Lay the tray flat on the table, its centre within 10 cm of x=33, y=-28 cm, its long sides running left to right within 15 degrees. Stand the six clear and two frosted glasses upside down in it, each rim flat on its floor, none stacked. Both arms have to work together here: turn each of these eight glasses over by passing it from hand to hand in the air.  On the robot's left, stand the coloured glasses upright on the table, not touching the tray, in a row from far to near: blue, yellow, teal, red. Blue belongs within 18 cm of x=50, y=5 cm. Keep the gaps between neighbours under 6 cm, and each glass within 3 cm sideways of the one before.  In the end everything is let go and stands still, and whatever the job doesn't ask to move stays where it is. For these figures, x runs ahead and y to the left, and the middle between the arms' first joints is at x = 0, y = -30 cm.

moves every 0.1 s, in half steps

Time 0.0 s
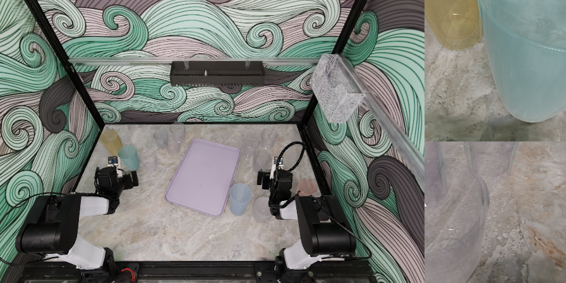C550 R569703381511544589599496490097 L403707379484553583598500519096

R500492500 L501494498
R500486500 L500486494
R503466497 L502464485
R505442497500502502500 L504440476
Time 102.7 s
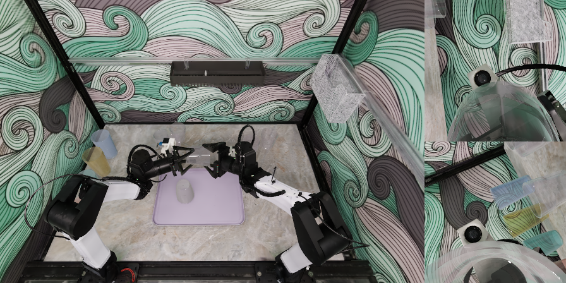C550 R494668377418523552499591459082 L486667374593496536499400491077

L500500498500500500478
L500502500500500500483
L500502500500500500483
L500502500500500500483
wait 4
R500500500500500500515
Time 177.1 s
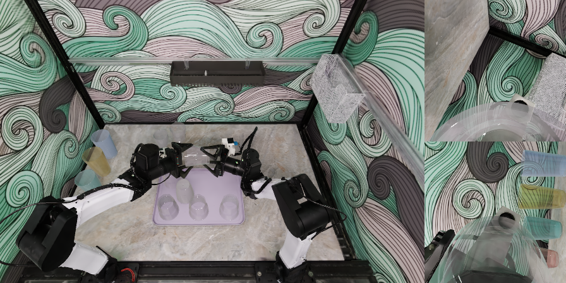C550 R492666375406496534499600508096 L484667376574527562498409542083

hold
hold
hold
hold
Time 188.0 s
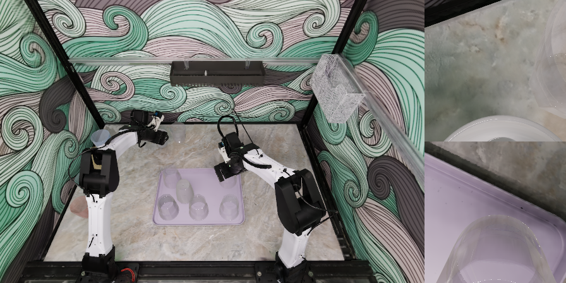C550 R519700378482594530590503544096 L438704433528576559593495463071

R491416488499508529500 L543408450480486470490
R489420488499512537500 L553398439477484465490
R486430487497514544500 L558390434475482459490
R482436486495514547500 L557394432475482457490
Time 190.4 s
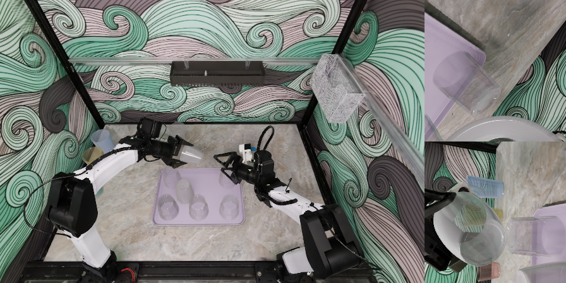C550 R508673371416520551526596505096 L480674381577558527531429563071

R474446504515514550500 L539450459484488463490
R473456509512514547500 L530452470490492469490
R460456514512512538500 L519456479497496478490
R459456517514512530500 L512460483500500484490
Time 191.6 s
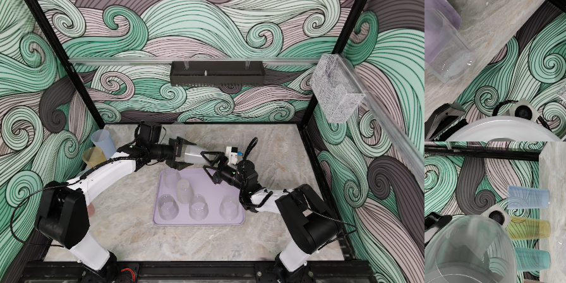C550 R493670373417501556504600504096 L485668377584547529516429568071

R487468514512504507500 L500506500
R485468512512504507500 L500504500
R488470511510504508500 L500506500
R494472508510504508500 L500504500
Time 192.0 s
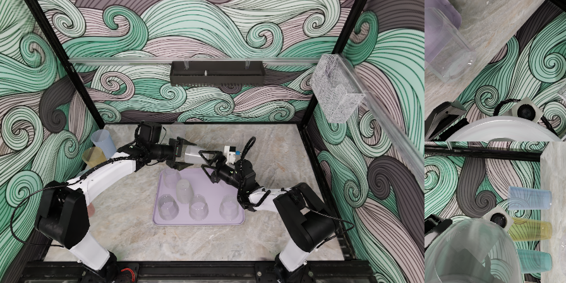C550 R491670374417501556504600504096 L485668376584547529517429568071

R498470507510504508500 L500504502
R498470507510502506500
R498470507512502505500
R498472507512502505500
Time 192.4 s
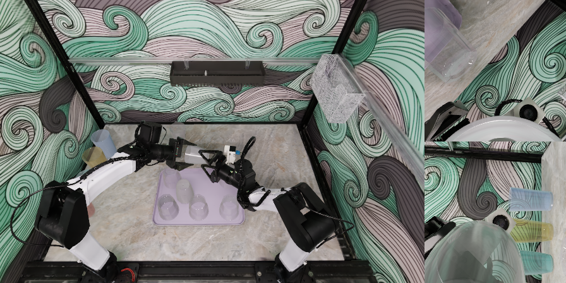C550 R491669374418500557503600505096 L485668376584547529517429568071

R497474505510502506500
R499482502507502504500
R499492502
hold
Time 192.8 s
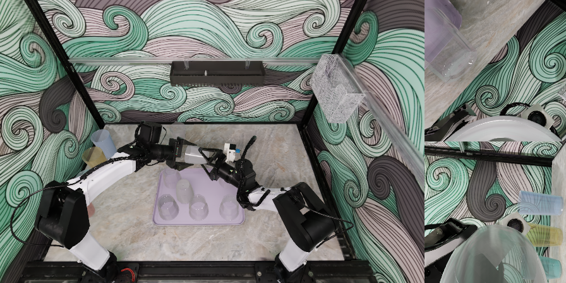C550 R491666375418496557501600509096 L485668376584547529517429568071

hold
hold
hold
hold
R500500500500500500460
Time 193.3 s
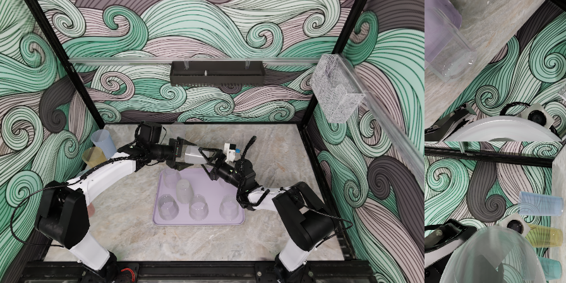C550 R491666375418495557501600509087 L485668376584547529517429568071

R500500500500500500460
R500500500500500500469
R500500500500500500483
R500500500500500500484
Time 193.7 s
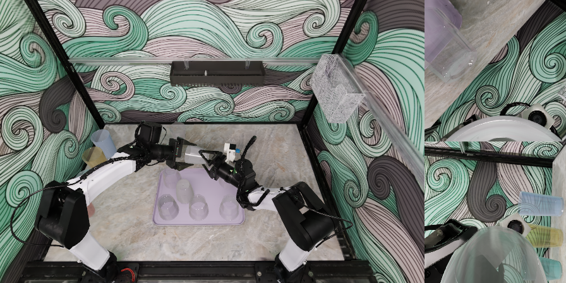C550 R491666375418495557501600509064 L485668376584547529517429568071

R500502500500500500484
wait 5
L498498500500500500526
L500498500500500500526
L500498500500500500519
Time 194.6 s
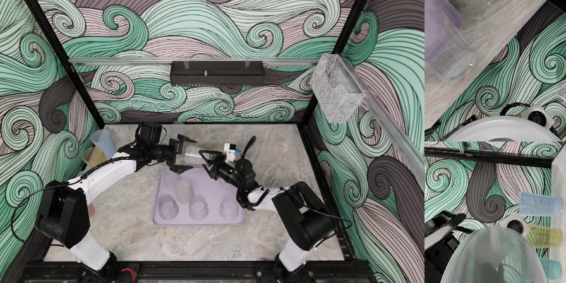C550 R491667375418495558501600509064 L485668376584547529517429568095

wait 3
R507500496 L490500501
R513500495500498498490 L482502502
R524502490502496491490 L463502509500502502500
R531504486503494487490 L446504516503504505500
R534508479506488476490 L438506524509506512500
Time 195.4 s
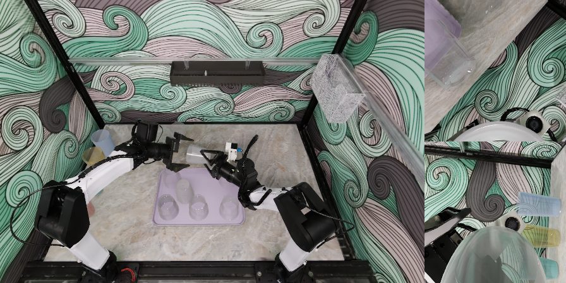C550 R493666375418496557503599511064 L480668379582548531517428567096

R527512475508482465490 L442512525513512517500
R517520471508476457490 L458520523519518526500
R509526471508474451490 L467526525522520531500
R506522474510472450490 L471532526526520537500
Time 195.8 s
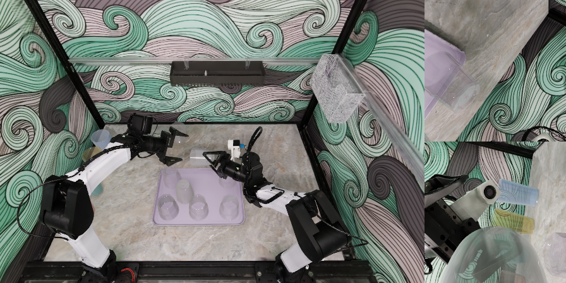C550 R496667373414508550520596518064 L475668386578553532529424558096

R507522471510470450490 L469534531529518540500
R511524470510470448490 L466534535530518544500
R513526468508470449490 L462534538530516544500
R514526466508470449490 L461534541532516546500
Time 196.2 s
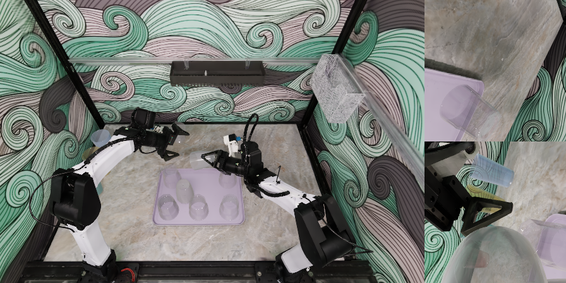C550 R496668372412523541536589528064 L473671392572561534545423544096

R515526463508470449490 L460536539532516546500
R519528460508470449490 L459536541532516546500
R518528458506472449490 L459534543532516546500
R520530458504472450490 L460532545533514547500
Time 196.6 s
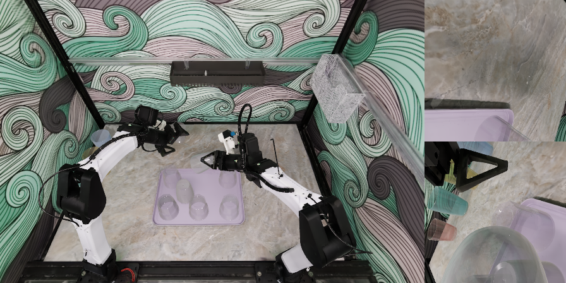C550 R497668370415542532553574543064 L469675399560569540565428526096

R521534460503474448490 L460528545533514547500
R524538463503474446490 L460526545535514547500
R521546462500474444490 L462526547535516547500
R523550459500474444490 L463526549535516547500
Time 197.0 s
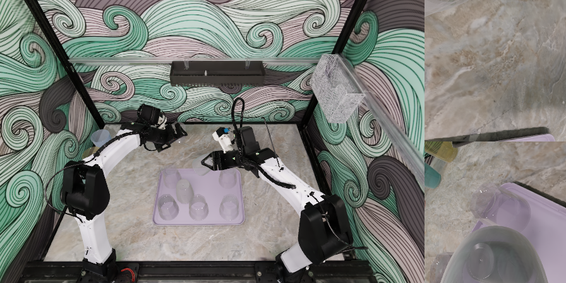C550 R498668369423558528562556555064 L464679405548574547580441511096

R524548457500476444490 L467520556538516544500
R527544458500476444490 L469516557540518544500
R529540460500476444490 L470512559540518546500
R530538462500476444490 L470510559540518546500
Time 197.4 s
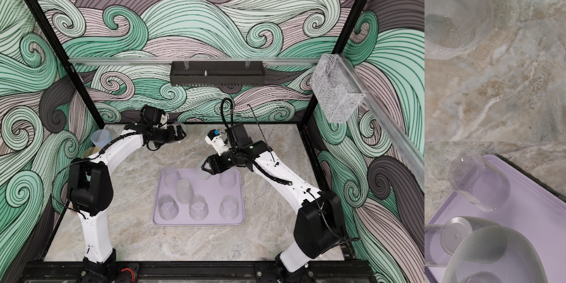C550 R498671367436573524566536566064 L461683412538575554590457495096

R533538461500476444490 L470508561542516545500
R533536461499478447490 L470506559540516544500
R534534463498482451490 L472504554537514540500
R532530465497484455490 L476508545531512533500
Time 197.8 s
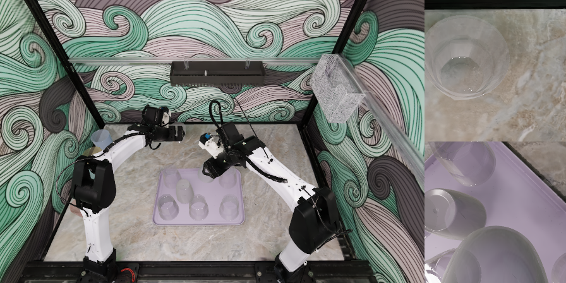C550 R499673365450584523564517575064 L458684419530571564595476482096

R531528467495488462490 L478510536526510529500
R530524470494490467490 L481510530523508525500
R530522472493492471490 L480514526518506522500
R528520470493492471490 L479518524516504521500
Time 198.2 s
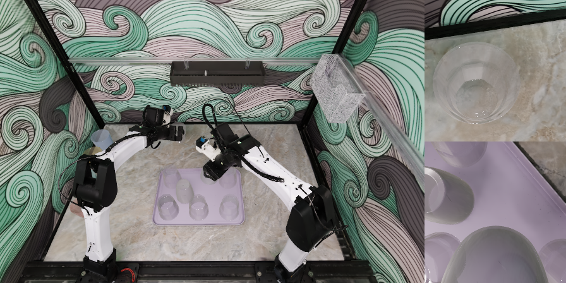C550 R501675364460588524561507579063 L457684423526567570596488476096

R524518473492494477490 L482518519513504517500
R524516471492494477490 L482518517512502515500
R524516473491496480490 L482516517512502515500
R522514474489496482490 L483514515509502512500
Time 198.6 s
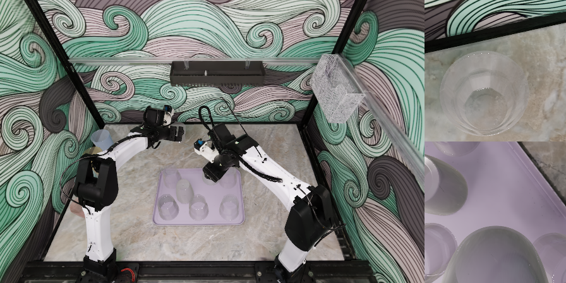C550 R501675363465590525559501581063 L456685426524565572596495473096

R520514474488498486490 L484514510507500511500
R520514474489500488490 L485514506504500507500
R518514475487500489490 L484514504503498505500
R518514473487500491490 L486514503
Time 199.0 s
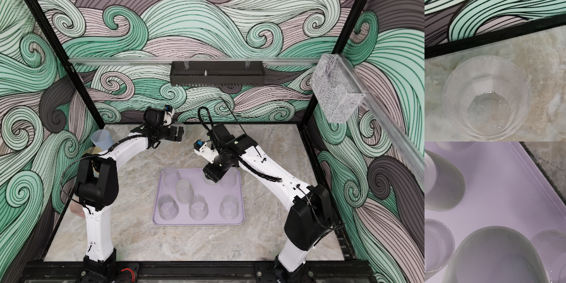C550 R502676363467591524559499581063 L456685426523564573596497472096

R516512475487500491490 L486514501
R512510481490500494490 L486510503
R507506488495500495490 L488504503
R503502495 L493500504
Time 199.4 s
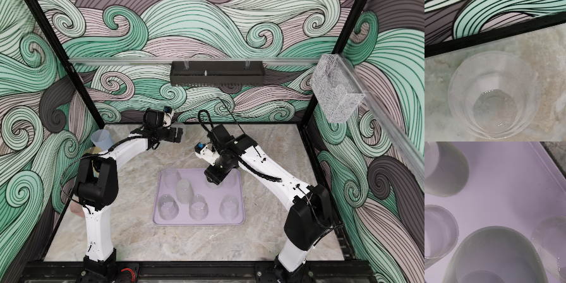C550 R504677360470593520558501581063 L455687426522564574596499473096

R501500498
hold
hold
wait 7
R498522500 L503524512
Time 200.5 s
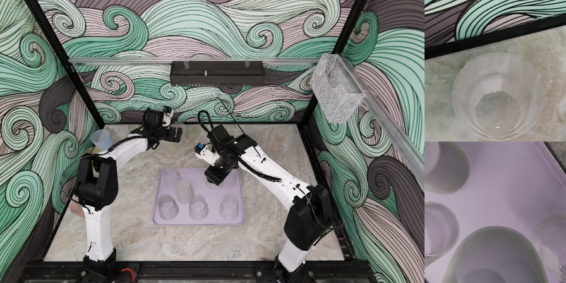C550 R504677360471594520558501581063 L454686427521563574596499473096

R500546500 L504546526
R500576498 L510556541
R501592498 L510548549
R499572502 L510514549508500498500
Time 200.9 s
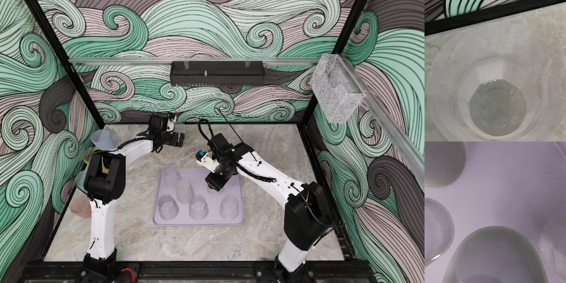C550 R505689359472594518558502581063 L455701430520568570596499473096

R494562508505500505490 L513488550512500497500
R492558510505500505490 L511478551512500497500
R493562506 L510482549512500497500
R497558503 L508492539508500498500
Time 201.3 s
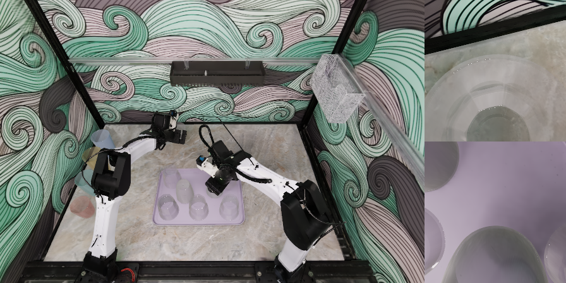C550 R504696360471594520558501581063 L457702437521565573596499473096

R497554503 L506496532
R498544500 L505490530
R500540500 L505484528
R501536498 L504484524
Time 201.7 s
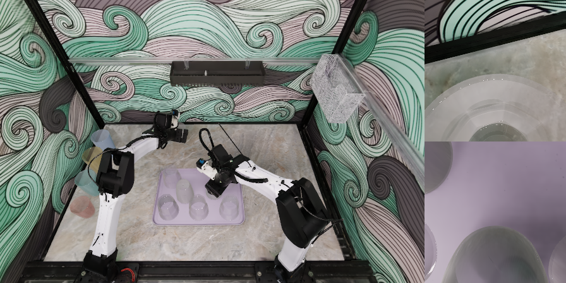C550 R504701360470593521558500581063 L458703441521564574596499473096

R501536496 L503488520
R502536493 L502492516
R504538493 L501496514
R504534491 L501494512
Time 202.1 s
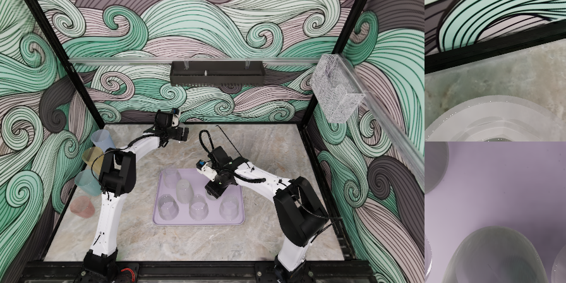C550 R503704361470593521558500581063 L459703443521564574596499473096

R504528491 L500492508
R504522491 L499490504
R506520490 L499488502
R506520490 L499488502
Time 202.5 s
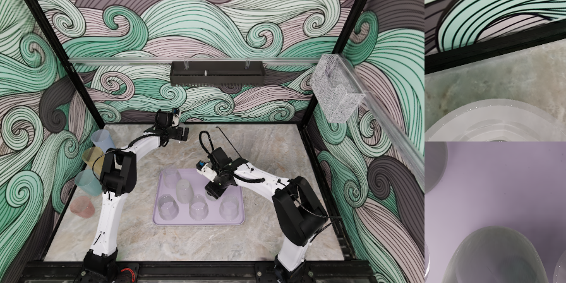C550 R503705361470593521558500581063 L459703443521564574596499473096

R506518490 L499490502
R503510495 L499494502
R501506498
R503506495
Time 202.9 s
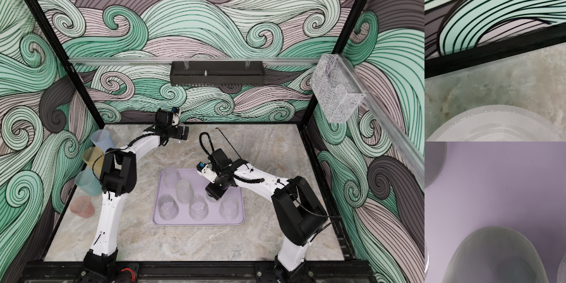C550 R504706360470593521558500581063 L459702444521564574596499473096

R503506495
R501506498
R503506495498500500534 L498500500500500500471
R503506495498500499534 L498500500500500500471
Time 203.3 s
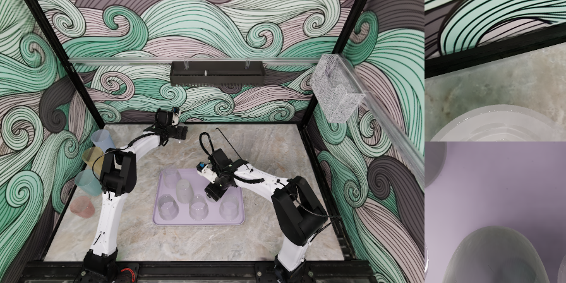C550 R504707360470593521558501581084 L459702444521564574596499473082

R501504498498500499524 L500500500500500500484
R499496502 L500500500500500500486
R499492502 L500500500500500500486
R497490503 L500500500500500500486
R499482502 L501492498
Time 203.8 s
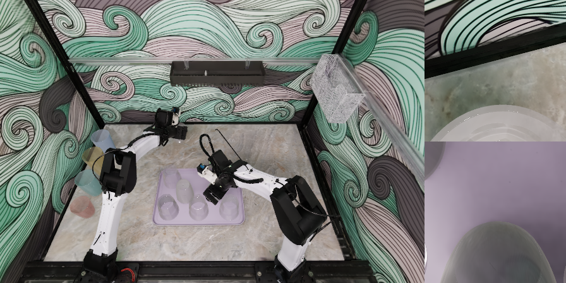C550 R504708359471594520558501581096 L459702444521564574596499473082

R499474502 L501484496
R497452503501502504500 L503468487499500496490
R497434505500502506500 L505450478498498490490
R500416506496506516500 L512438458493494479490
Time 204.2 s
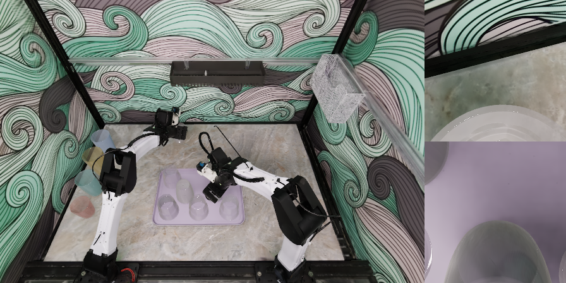C550 R504704360471594518558502581096 L458702443521565573596498474082

R501404506494510524500 L518426440488492470490
R503406505488514534500 L525420428487488458490
R503414505484516541500 L537414425490486451490
R499422504481516546500 L541412426492484444490
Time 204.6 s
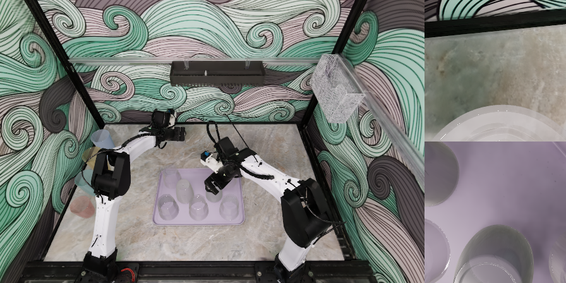C550 R505694362460590516563515576096 L458699433525569568597482483082

R497424503480516550500 L545412427492484442490
R493422504480516552500 L554412429493484440490
R489416505483516554500 L555408431495484439490
R487414507483516556500 L555408431497484439490
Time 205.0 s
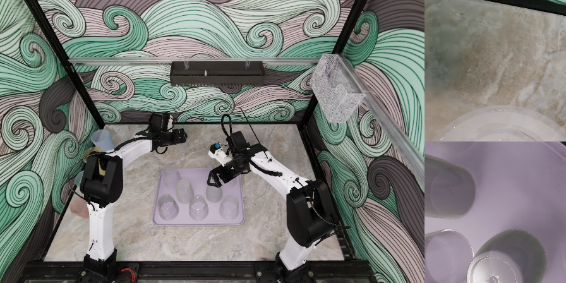C550 R506689364444582510566537565096 L462695422533569564591460497082

R486412510486516557500 L553406431496484437490
R486414512488516559500 L551406433496484437490
R486418512488516559500 L551408433496484437490
R488426509486516557500 L551410431496484437490
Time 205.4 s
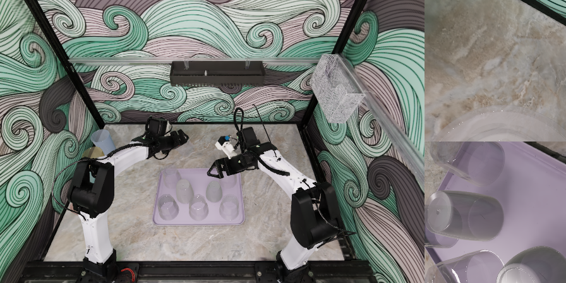C550 R506681366427568511562558553096 L466690411542565564579439510082

R491434506483516556500 L550412430496484437490
R494438508485516555500 L550412430496484437490
R494436510488516557500 L548412430496486437490
R495436512489516556500 L548412430496486437490
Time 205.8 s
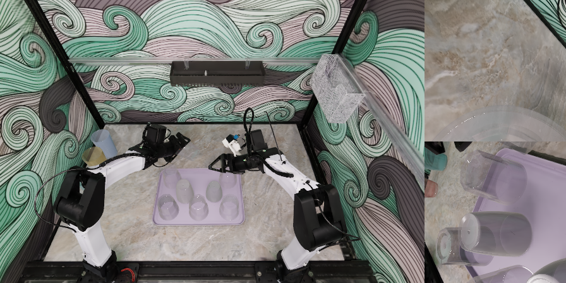C550 R506678368415552514553576537096 L471685400550558564560424523082

R495434514489514556500 L546412431495484437490
R496434516491514556500 L546414429495484437490
R498434517493516555500 L544416429494484435490
R500434516495516555500 L540418428494484435490
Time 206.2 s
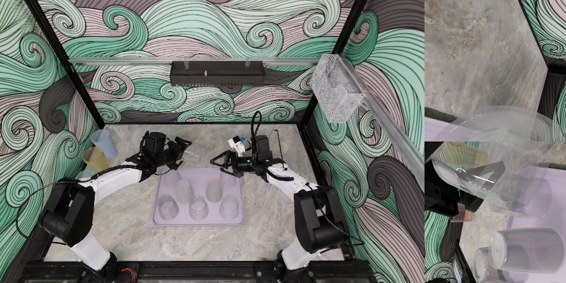C550 R506676370408534519537590521096 L476680389557550565537414534082

R502432518497516554500 L536418431494482435490
R503428522499518554500 L533418436495482439490
R503430522499518554500 L530420441496482443490
R495440520500516549500 L524426455498486453490
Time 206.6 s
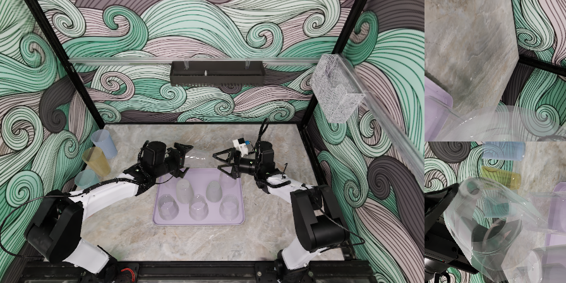C550 R506672373405514527517598510096 L481675379562542566514411543082

R486450520499516546500 L516436467500488461490
R471454516504514534500 L508446482505490470490
R457452511508512525500 L503456489507494478490
R463454507513510517500 L504458491508496483490
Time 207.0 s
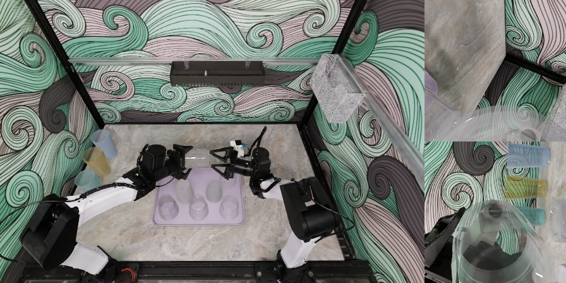C550 R500670374405502530503600504096 L482673377563538568504412547082

R471464509514510513500 L504458491511498487490
R479472514513510509500 L504458491512500489490
R481474513512508507500 L505458488512500489490
R483472513514506505500 L506462490512502489490
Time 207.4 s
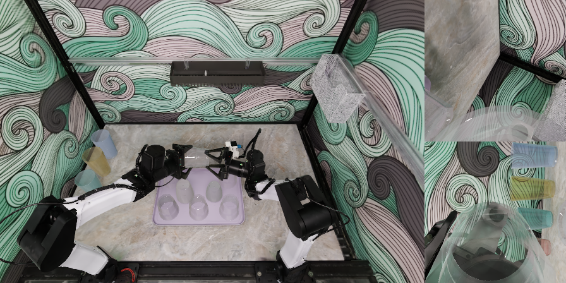C550 R496670373405500532501600503096 L482671377563536569501411545082

R485468514516506504500 L505472495508502492490
R489466513516506504500 L502488500
R488470511514506505500
R486476512514506505500
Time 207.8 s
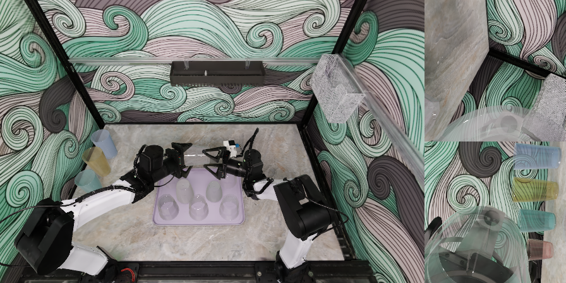C550 R494669374405499532500600504096 L483667376564531570498409542082

R486476512514506505500 L501504498
R490476511514506505500
R496474509513506503500
R499474511513504503500
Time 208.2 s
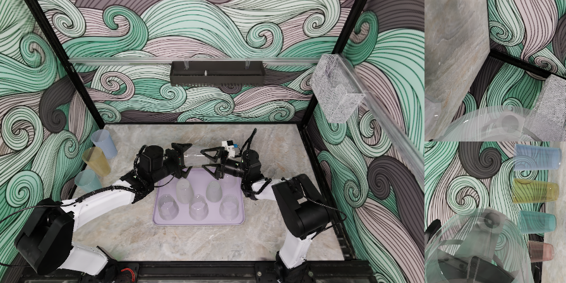C550 R492670374405499533500600504096 L483668376564531570498409542082

R501474510513504503500
R501474510513504503500
R500476508511504503500
R500476508511504503500
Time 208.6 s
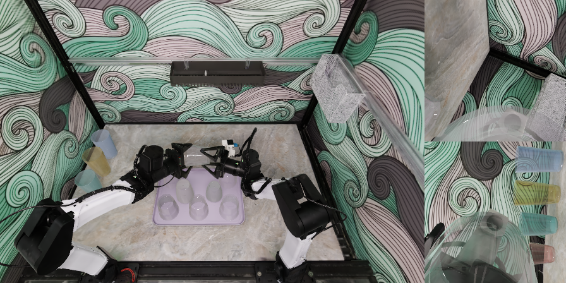C550 R492669375406498533500600505096 L483668376564531570498409542082

R499480504511502503500
R500484502509502502500
R500488500507500502500
R500494500
